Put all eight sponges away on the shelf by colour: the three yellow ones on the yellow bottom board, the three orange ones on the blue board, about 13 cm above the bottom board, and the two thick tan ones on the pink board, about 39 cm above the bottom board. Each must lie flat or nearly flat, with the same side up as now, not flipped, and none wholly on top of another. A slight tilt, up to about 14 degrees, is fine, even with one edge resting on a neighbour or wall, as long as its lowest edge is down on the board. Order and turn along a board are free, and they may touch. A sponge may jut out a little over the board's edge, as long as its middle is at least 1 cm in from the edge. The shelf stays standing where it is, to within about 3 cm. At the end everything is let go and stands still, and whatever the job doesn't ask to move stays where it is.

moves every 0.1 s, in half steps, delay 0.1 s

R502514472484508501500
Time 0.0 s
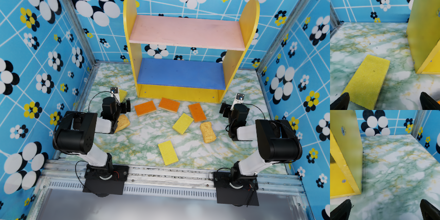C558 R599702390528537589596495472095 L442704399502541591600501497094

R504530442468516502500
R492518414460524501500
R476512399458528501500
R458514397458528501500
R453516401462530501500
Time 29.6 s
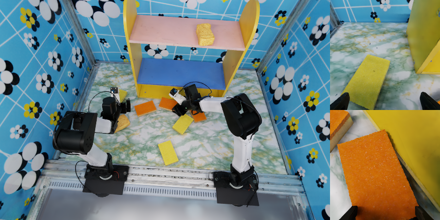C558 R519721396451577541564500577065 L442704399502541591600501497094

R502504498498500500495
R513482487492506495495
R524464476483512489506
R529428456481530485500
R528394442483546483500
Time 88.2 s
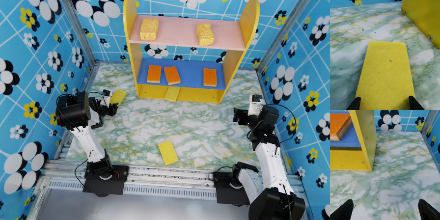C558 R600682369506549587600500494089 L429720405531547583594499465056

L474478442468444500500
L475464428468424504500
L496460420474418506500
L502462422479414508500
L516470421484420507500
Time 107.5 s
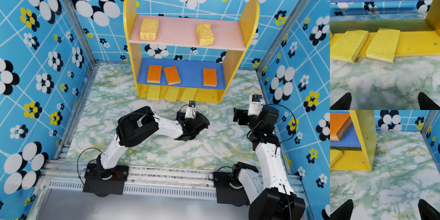C558 R601682369506549587600500494089 L537708381510543590599502488089

L489476491
L489474491506498500500
L491476493
L496484494
L500492498
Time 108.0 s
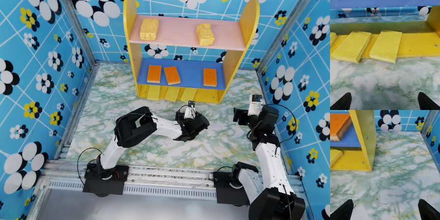C558 R601682369506549587600500494089 L536705380508541591599502490089

hold
hold
hold
hold
hold
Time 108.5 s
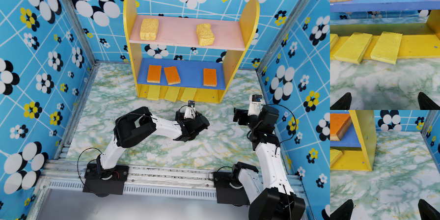C558 R601682369506549587600500494089 L535705380508541591599502490089

hold
hold
hold
hold
hold
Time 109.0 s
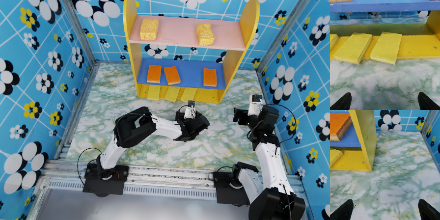C558 R601682369506549587600500494089 L536704380508540591600502490089

hold
hold
hold
hold
hold
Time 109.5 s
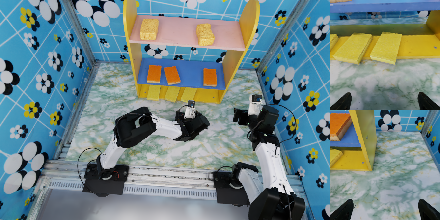C558 R601682369506549587600500494089 L536704380508540591599502490089

done
